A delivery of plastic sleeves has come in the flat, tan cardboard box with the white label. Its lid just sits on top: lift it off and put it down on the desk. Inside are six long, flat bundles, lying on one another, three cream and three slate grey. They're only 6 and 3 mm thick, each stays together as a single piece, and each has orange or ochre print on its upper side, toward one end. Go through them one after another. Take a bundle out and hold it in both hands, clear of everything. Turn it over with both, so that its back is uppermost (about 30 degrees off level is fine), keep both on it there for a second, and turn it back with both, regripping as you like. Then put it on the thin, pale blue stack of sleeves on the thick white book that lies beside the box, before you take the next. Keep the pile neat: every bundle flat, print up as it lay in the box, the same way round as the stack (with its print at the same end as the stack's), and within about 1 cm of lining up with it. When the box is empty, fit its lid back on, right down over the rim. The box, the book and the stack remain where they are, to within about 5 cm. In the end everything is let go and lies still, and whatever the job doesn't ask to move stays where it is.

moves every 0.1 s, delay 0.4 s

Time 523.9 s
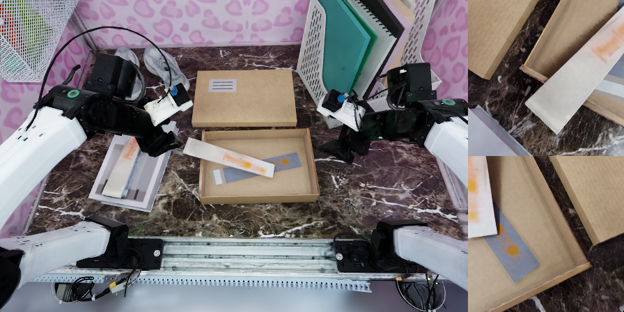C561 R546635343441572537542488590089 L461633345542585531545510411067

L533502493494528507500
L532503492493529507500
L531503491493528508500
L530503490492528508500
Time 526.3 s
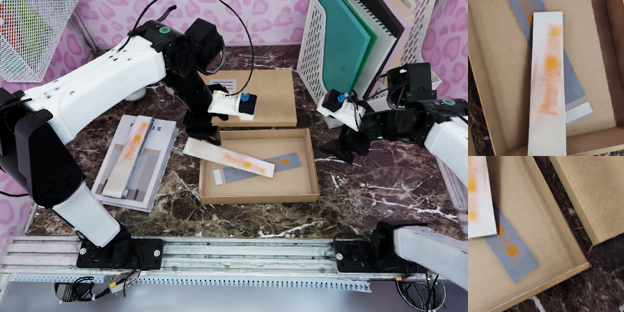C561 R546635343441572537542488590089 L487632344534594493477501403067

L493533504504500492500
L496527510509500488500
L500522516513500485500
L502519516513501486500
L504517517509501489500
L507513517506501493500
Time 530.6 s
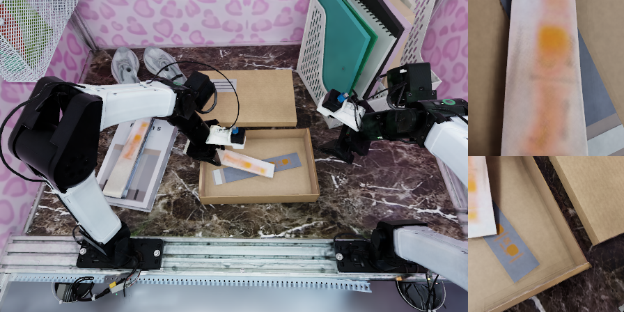C561 R546635343441572537542488590089 L483665344540591487477496403042

L497454501513498492500
L500448498509493487500
L503455494501489485500
R484505499497494499500 L507470490491486483500
R468510498494488498500 L509477488486485483500
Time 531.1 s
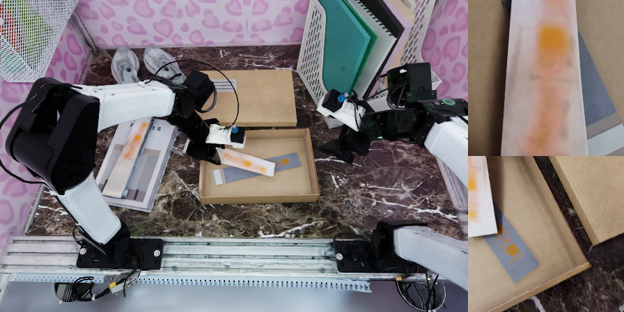C561 R546635343441572537542488590089 L484659345543590492477502403042

R454515497492482498500 L508483490489489487500
R452516497491482498500 L506486493494493491500
R454514499492483498500 L504491496498496494500
R455512500493484499500 L502494497499497496500
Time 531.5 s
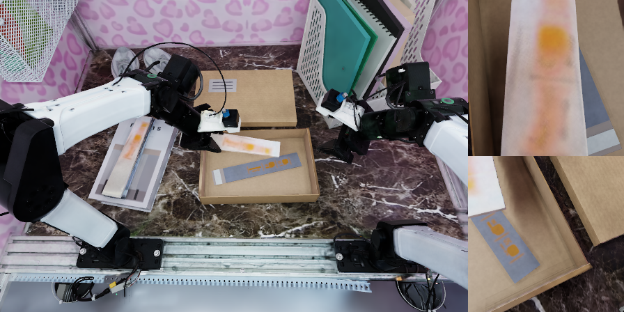C561 R544636343441573534539489591089 L485648345555583498487506401042

R463507500496488499500 L501495498500498497500
R471503499498491500500 L500495499501498498500
R476499499500492501500 L500496499
R477499500500493501500 L500497500
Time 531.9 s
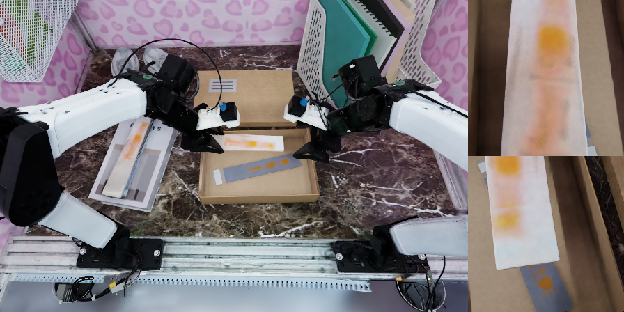C561 R527641343438578510515500599089 L486645343561579495494498400042

R483501499499495501500
R490502498499497501500
R496501498
R496501498
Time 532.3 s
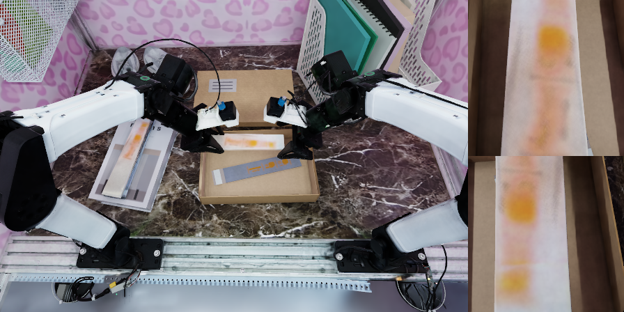C561 R520642343437578503507501600089 L486644343563578496495499400042

R496501498
R497501498
R497501498
R498501498
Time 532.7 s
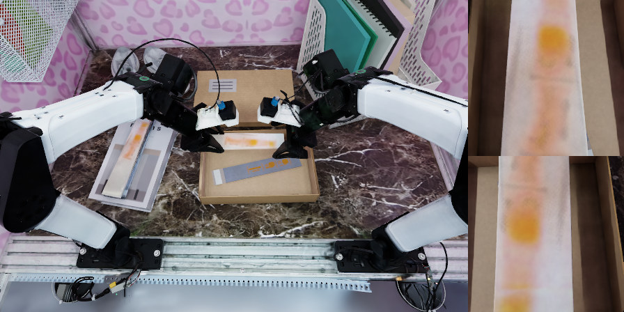C561 R517642343437578501504502600089 L486643343563578497496499400042

R498501498
R499501498
hold
hold
hold
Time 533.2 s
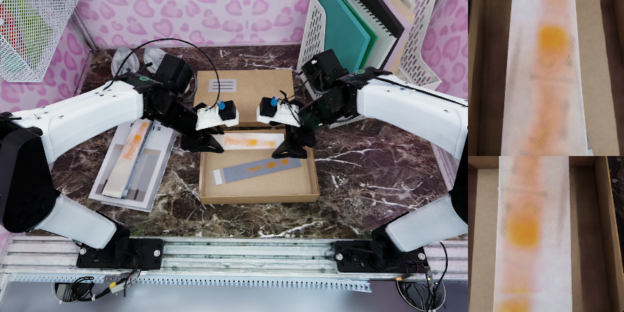C561 R517642343437578501503501600089 L486643343563578497496499400042

R500501495500500499474 L500501500500500500490
R500501492500499499474
R501501492500499499460
R503501495500500499460
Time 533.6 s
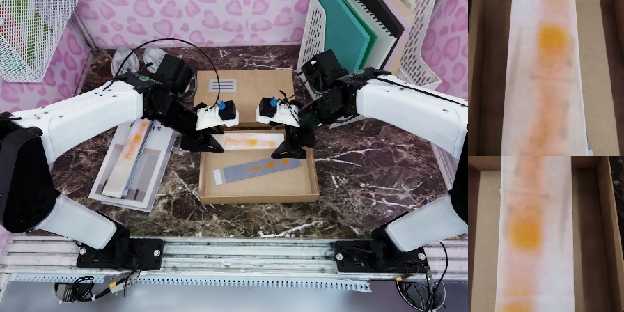C561 R516642343437577501503502600089 L486643343563578497496499400042

R504499497500501500473
R504499498501501500488
R504499498501501500488
R504499498500501500488
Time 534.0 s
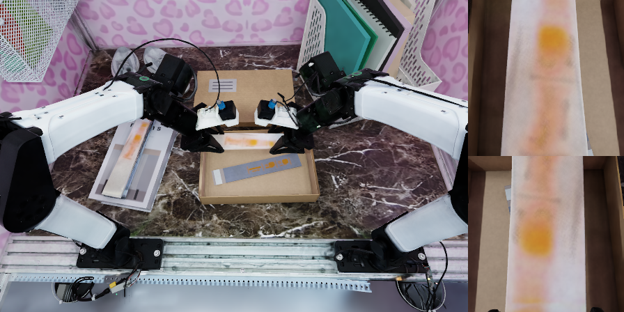C561 R515642342437577499501502600044 L486643343563578497496499400042

R504495500503501499490 L500497501503500500490
R503491502506501499490 L500493503506500500490
R502482506513500499490 L499484508513500500490
R502475511520500500490 L498476512519499501490
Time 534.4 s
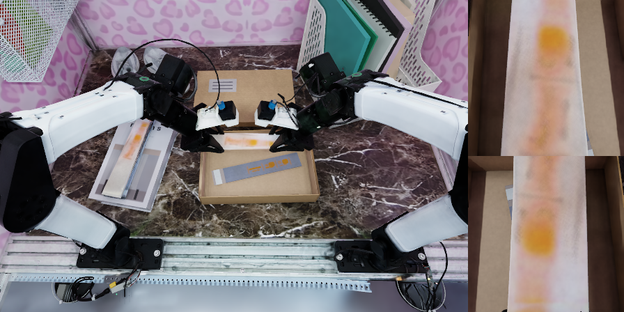C561 R515643341436577499502502600036 L486644343563578497495499400042

R501464518530500500490 L497465519529499502490
R501457524537500500490 L497458524537498502490
R500452529542500499490 L496453529542498503490
R500450533544500499490 L496451532544497503490
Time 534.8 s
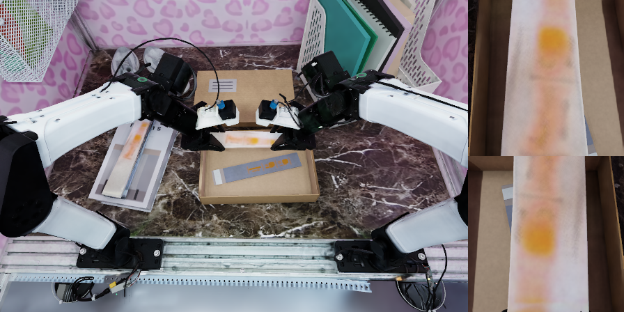C561 R516640342437577504502496600036 L487641343565576501495505400042

R500449535545501499490 L496450535545497503490
R501448536546501499490 L496449536546497503490
R501445536547501499490 L497445536547497503490
R501442536548501499490 L497442536548496502490
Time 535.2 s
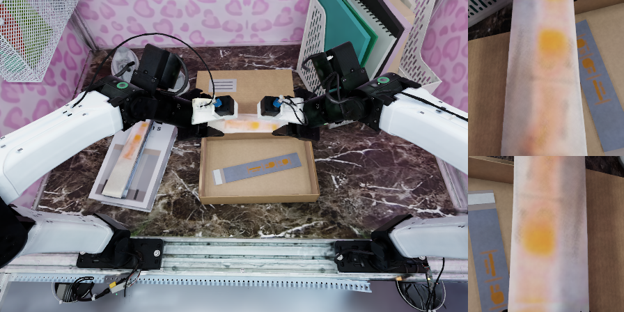C561 R516626346437570533502459591036 L487627348567569528495542409042

R500439535549502499490 L496439535549496502490
R500436534550502499490 L496436534550496502490
R500433533550502499490 L496433533550496501490
R500431533551502499490 L497430533551496501490
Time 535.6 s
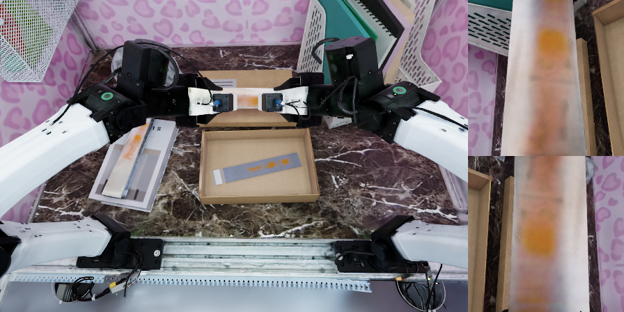C561 R517616353437555555501430571036 L488616355567554550495571430042

R500430532551502499490 L497429531551496501490
R500431531551502500490 L497429530551496500490
R499432528551501500490 L497431529551497500490
R499432526551501500490 L498430526551497500490
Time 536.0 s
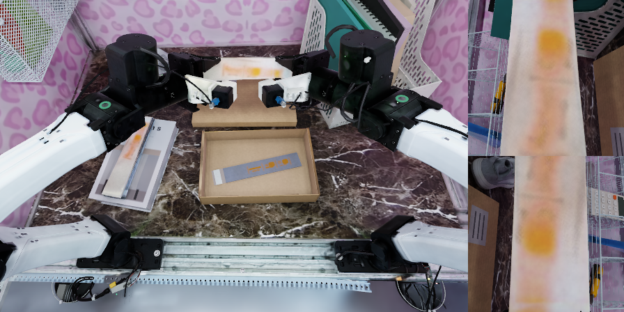C561 R517600363438524575500405531036 L488600364568524570497596471042

R500430523551501500490 L498428522551497499490
R499424520552501500490 L498422519553498499490
R500419517554502501490 L498416515555498499490
R501419513555502501490 L498416511555498499490
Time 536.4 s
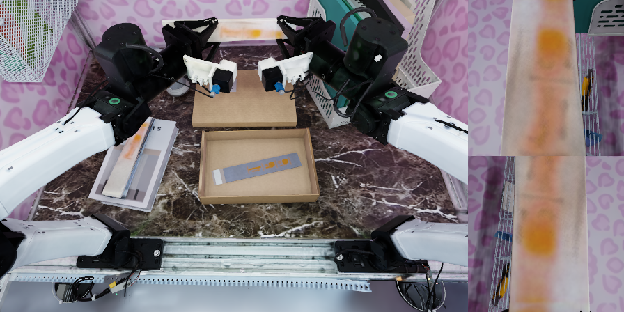C561 R517586373438492578499401489036 L488586375567492573498599513042

R501423510554502501490 L498420508554498499490
R501427508553501501490 L498424506553499498490
R500437504547501501490 L498434502547499498490
R500448502540501501490 L499445498540499498490
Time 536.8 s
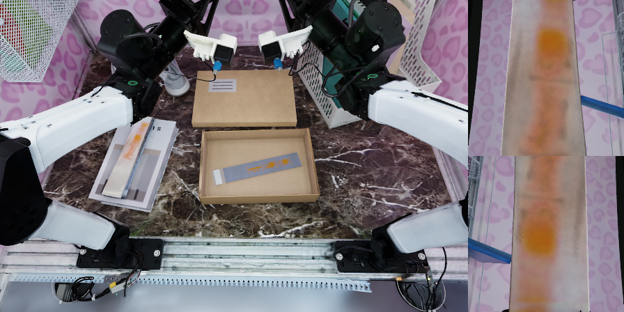C561 R517571383437465570497412453036 L488571384567465565499588548042

R501464498530501501490 L500460494530500499490
R501474498522501501490 L500471494522500499490
R502487499513501501490 L500483495513500499490
R501495502507501501490 L500491497507500499490
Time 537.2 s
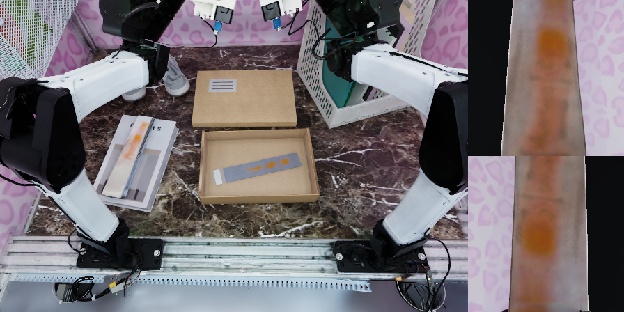C561 R517552391437438546496443418036 L488552391566438542500556583042

R501500504503501501490 L500496500503500498490
R501501506 L500497502
R501501507 L500497503
R500502508 L500498504
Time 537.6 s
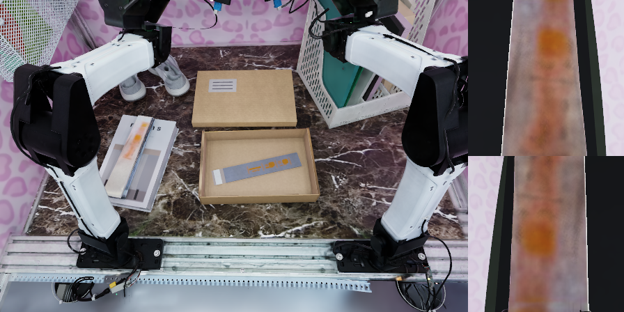C561 R517543389436430531496463407036 L488543390566430527500536593042

R500502507 L500498503
R501502506 L500498502
R502501504 L499497501
R501500503 L499497500
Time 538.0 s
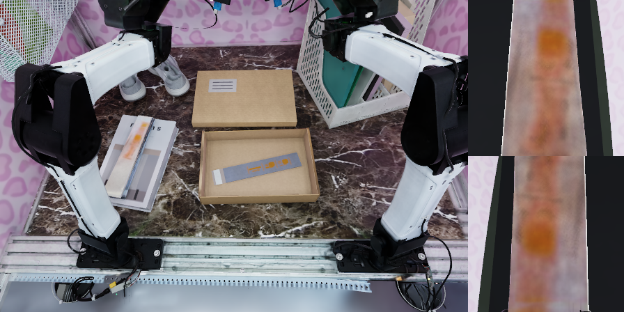C561 R517543389436429529496465407036 L488543390566429526500534594042

R501500503 L499497500
R501500503 L499497500
R501500503 L499497500
R501501503 L499497500
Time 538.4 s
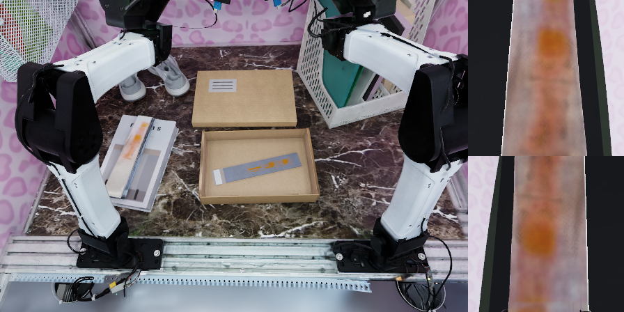C561 R517543390436429529497464407036 L488543391566429526500535594042

R501501503 L499498500
R501501502 L499497500
R501500502 L499497500
R501500502 L499497500
R501500502 L498498499
R501501502 L498498499
L498498499
L498498499
L498499499
L499499499
L499499499
L499499499
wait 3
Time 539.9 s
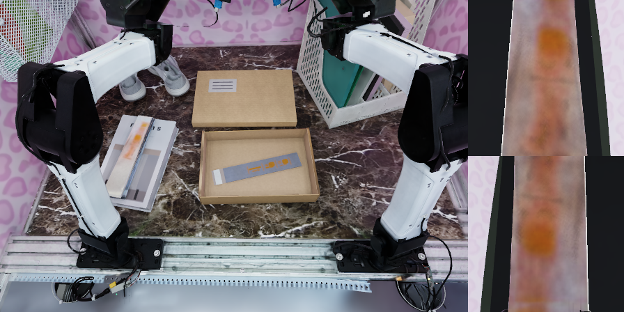C561 R517543391436429530497464407036 L488543391565429527500535594042

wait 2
R500505498497500500490 L499503497498500500490
R500508497494500500490 L500507496495500500490
R500518493487500500490 L500517492487500500490
R501519485483500499490 L499519485483500501490
R502524476476500500490 L499523475476500501490
R502530473470500499490 L500528471471500501490
R502540475464500499490 L500538473465500501490
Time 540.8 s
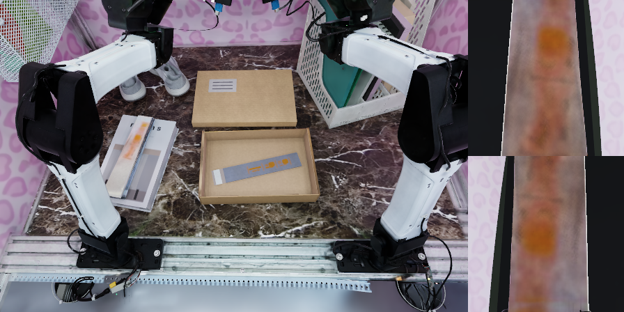C561 R517547392437430534497459409036 L488547393565430531500540591042

R502546479461500499490 L500544478461500500490
R501552482458500499490 L500550482459500500490
R501557484456500499490 L499554483457500501490
R501560484455500499490 L499557483456501501490
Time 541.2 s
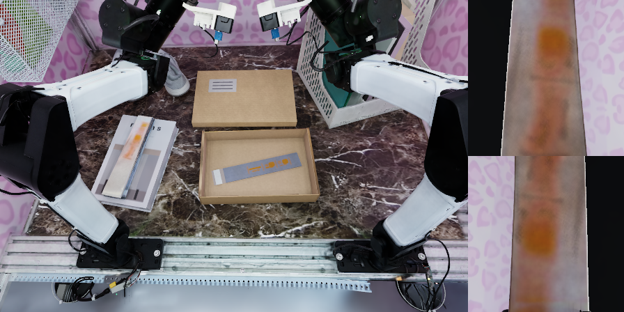C561 R517558383438444554497433426036 L488558384565444551499567574042

R501562482455500499490 L499560482455501501490
R501565481454500499490 L500563481455501500490
R501567479453500499490 L500565480454501500490
R502568477453500499490 L500566478454501500490
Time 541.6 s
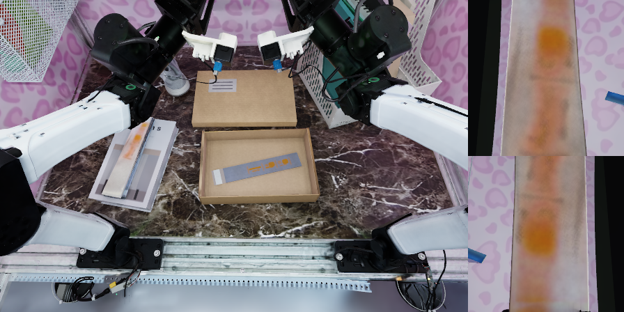C561 R517570376438465570498411454036 L488570378565465568499588547042

R502568474452500500490 L500567475453502500490
R502567471452500500490 L500565473453503500490
R502564470453500500490 L500562472454503500490
R503558468454500500490 L501557470455503499490
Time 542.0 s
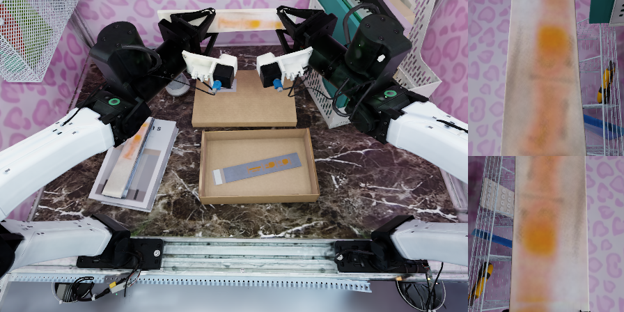C561 R516587369439501579499400500036 L487587371564501577498600500042

R503554467455500500490 L501553469456504499490
R503555466454499501490 L502554468455504498490
R502557465453499501490 L503556468454504498490
R501557463452499502490 L502556467453504498490
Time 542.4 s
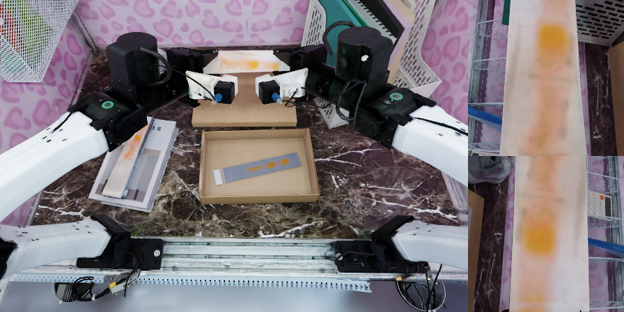C561 R516605362439535571499410544036 L487606363563536569497590456042

R501554462452500502490 L501554466453504497490
R501550461452500502490 L501551466454504496490
R501548460452500503490 L501549465454504496490
R500540462456500503490 L501542467458504495490
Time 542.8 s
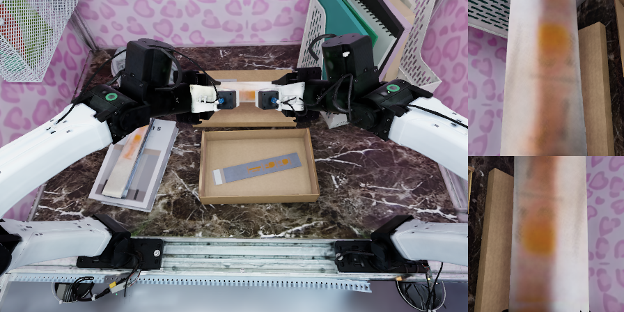C561 R516621355439561551500436577036 L487622356561562549497564423042

R500531465461500504490 L501534469463504495490
R499518470470501504490 L500522474471503495490
R499509475476501504490 L500513479478503495490
R499500480484501504490 L500504484485503494490
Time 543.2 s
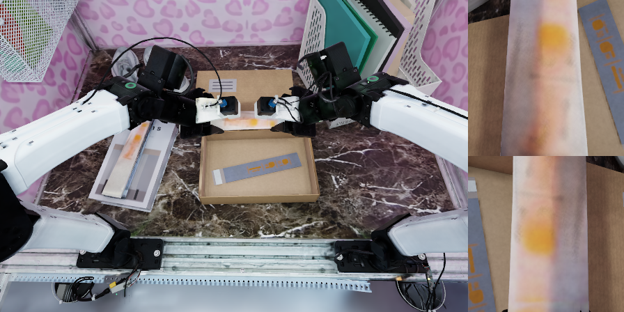C561 R516635349439575525500468595036 L487636350560576524497531405042

R499496485488501503490 L499499488489503494490
R499493487491502503490 L499497490492503495490
R499493488491502503490 L499497491492503495490
R499493488492502504490 L499497491493503495490
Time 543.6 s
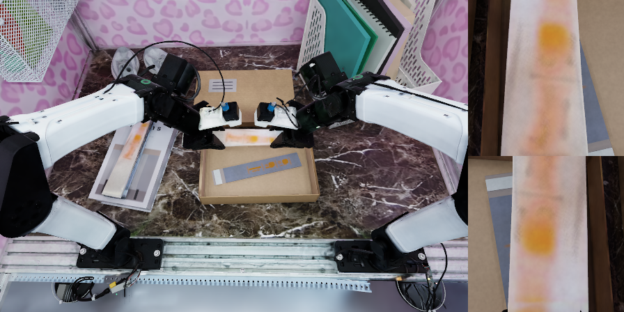C561 R516644344439579507500492600036 L487644345559580505497508400042

R499493488492502503490 L499497491493503495490
R499494490493501503490 L500497493494503495490
R499494492495501503490 L500498494496503496490
R500494495497501502490 L500499496498502497490
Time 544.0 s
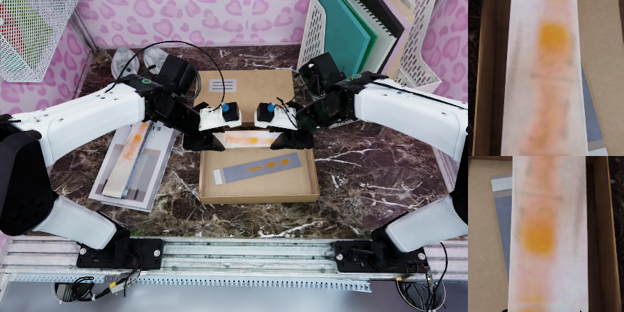C561 R516644344439579504500495600036 L487644345560580503497505400042

R500495497 L500500498
R500495498
R500496499
R499496500
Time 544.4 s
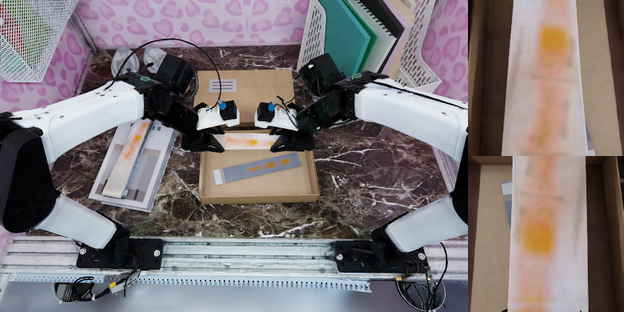C561 R516643342438578501502500600036 L486644343562578497496499400042

R499497501 L499502501
R498498501 L499502501
R498498501 L499502501
R498498501 L499503501
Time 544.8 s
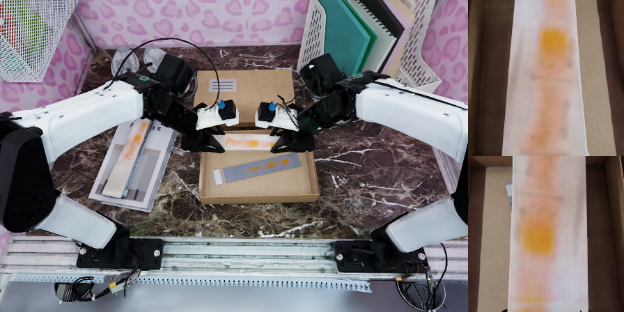C561 R516643341438578500502502600036 L487643342564577495496498400042

R498498501 L499502501
R498498501 L499502500
R498498501 L499502500
R498499501 L499502500
R498498500 L499502499
R498498500 L498502499
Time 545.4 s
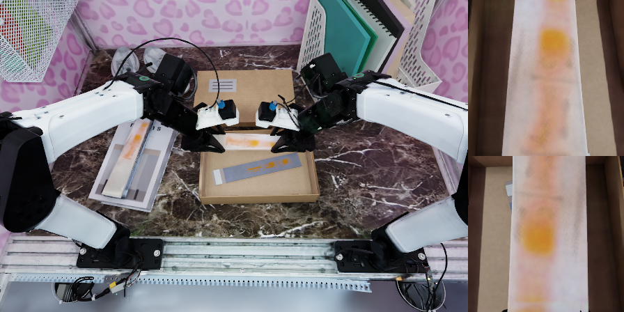C561 R516643341438578500503502600036 L487643343564576496495498400042

R498498500500499502540 L498502499
R498499500500499502540 L498501499
R499500500500499501540 L501499498
R500503502501500499515 L506495495497501497490
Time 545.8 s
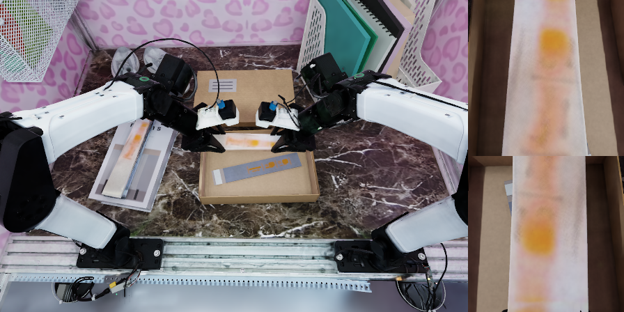C561 R516643341438578501503501600036 L487643343565576496495499400042

R501505503501500498508 L507494494496501496490
R501505503 L507494494496501496490
R501504503 L507494495497501496490
R501504503 L506494497498501497490
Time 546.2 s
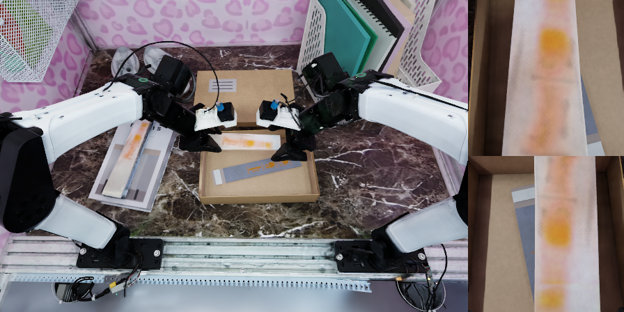C561 R516641340435576499502503600085 L485645344561580500497502400042

R512502505503505498500 L490495498499498497490
R523499506504509499500 L474496499499495498490
R529496505505511500500 L464497499500493499490
R535488506507514501500 L461501496500488500490
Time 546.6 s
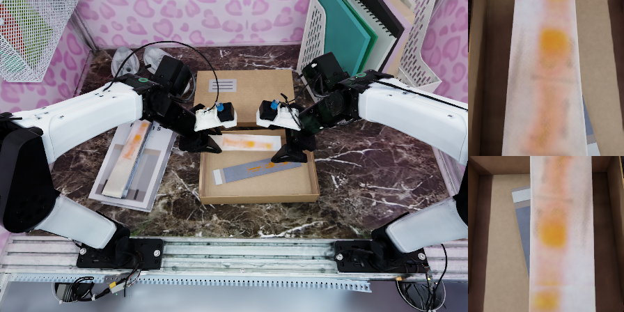C561 R516641340436576499502503600089 L485645343561579498496500400042

R537485507508516502500 L465505492500485500490
R528490505506512501500 L476506492500488500490
R530491505505513501500 L476505496500484500490
R533492505505514501500 L473505501501481501490
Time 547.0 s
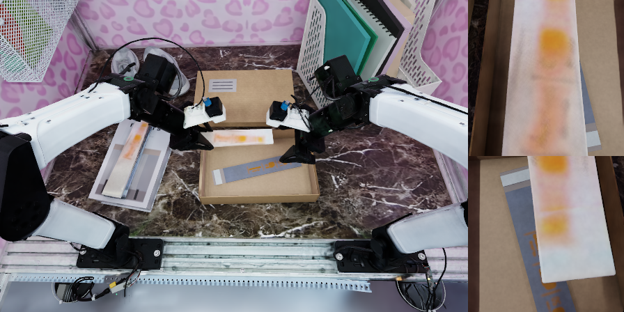C561 R524641341437577508511499599089 L477643345564577504505500400042

R528494504504512501500 L476507502500483501490
R530491503505513502500 L473506504501481502490
R532491502504513502500 L471507504501479502490
R528494501503511502500 L473508503501482503490
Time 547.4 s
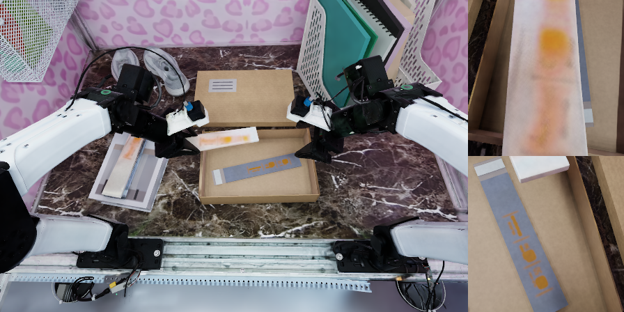C561 R535638342438575522526493596089 L469643342564576512520499402042

R514495499502506501500 L471507504501480503490
R500499496 L468507505501478503490
R497501495 L461510503501474503490
R497501495 L459509502501472503490
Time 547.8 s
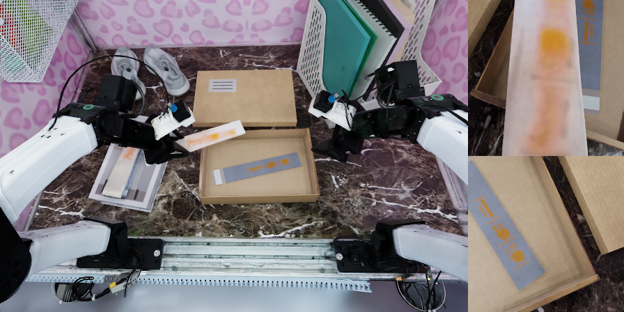C561 R544636344442573535540488591089 L463643341562575521535498406042

R497500496 L459508503501472503490
R497500496 L458509503500472503490
R498499497 L458509503500472503490
R498499497 L458510501500472503490
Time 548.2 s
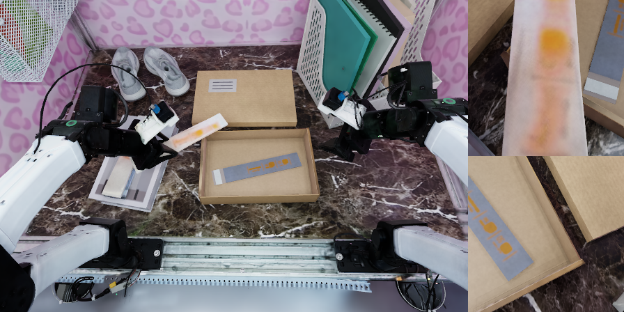C561 R547635344443573539544487589089 L454644341557575534554498416042

R498499498 L458510500499472503490
R499500498 L457509500499472503490
L456510499499471503490
L457510498498471503490
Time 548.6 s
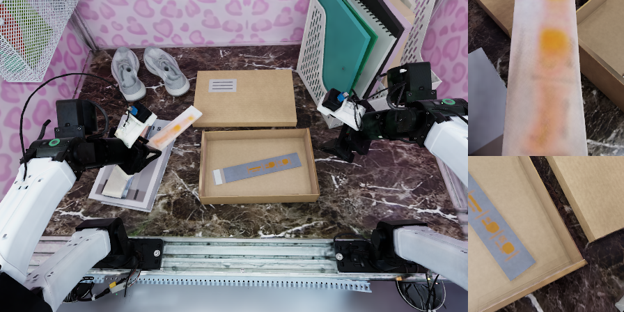C561 R546635344443573538543487589089 L443644342546574549574498433042

L461517498500474503490
L466522499501478503490
L473522500501483504490
L480518504503489505490
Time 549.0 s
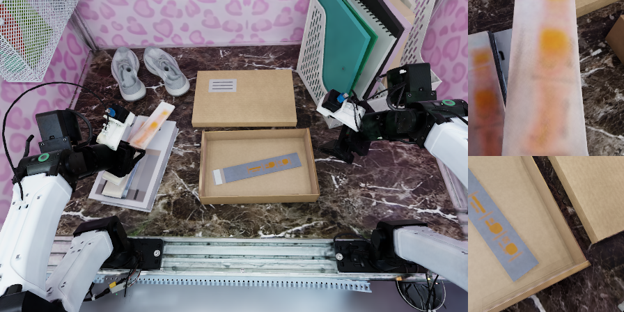C561 R546635343442573537542488590089 L432645342531574560590498456042

L484513507505493506490
L486513506505495506490
L487511506505495506490
L487509507505495506490
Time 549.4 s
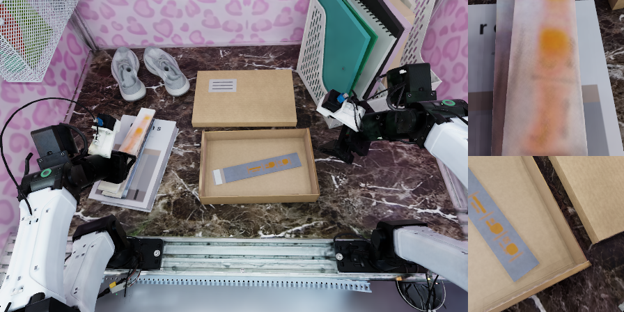C561 R546635343442572537542488590089 L425650341520574564596497473042

L488507506504496506490
L488507506501496505490
L489508505498496504490
L489509504497496503490
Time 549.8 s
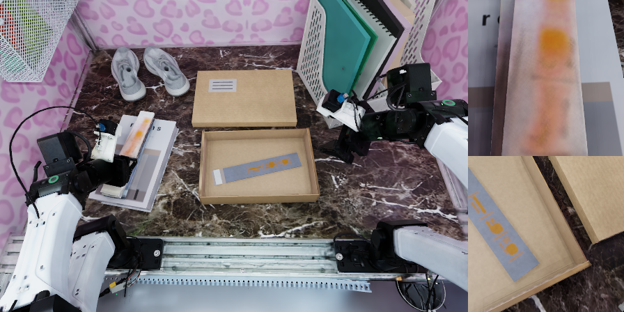C561 R546635343442572537542488590089 L425655341518573566597498475042

L489507504498496503490
L489502505500497504490
L490502503500497504490
L490502503500497504490
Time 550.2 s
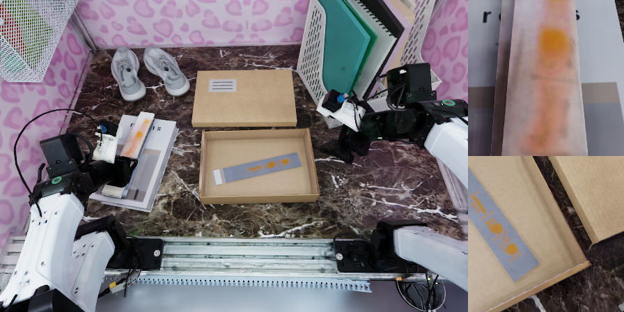C561 R546635343442572537542488590089 L424657341518574565597498476042

L491502502500497504490
L491502502500497504490
L493502501500497503490
L495502500
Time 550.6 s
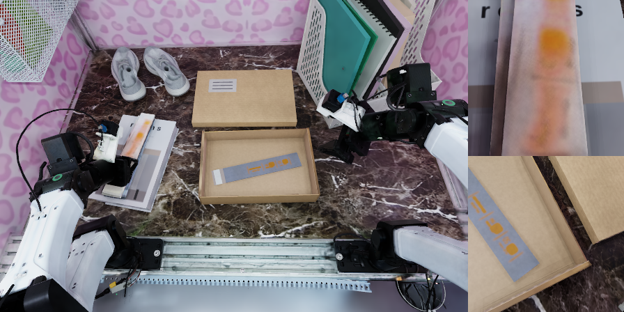C561 R546635343442572537542488590089 L424657342518574565597497476042

L498501500
hold
hold
hold
